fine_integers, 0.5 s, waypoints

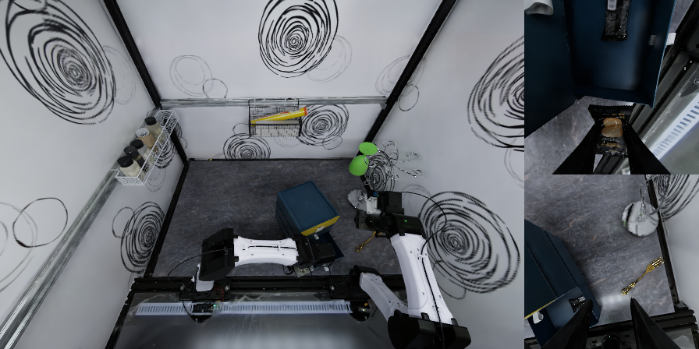R 206 -341 201, 48 -8 -87, -18 -98 0, 51. L 84 -72 102, 23 -10 -97, -91 -39 -17, 37. Camera -129 73 893, 65 -1 -76, -1 -100 0
20650,-34118,20134,29879,-2642,7765,5077,8414,-7200,10243,-25543,17121,-3788,3701

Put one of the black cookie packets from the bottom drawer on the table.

20659,-34035,20151,29857,-2578,7813,5184,7086,-456,9955,-26534,17420,-3574,3496
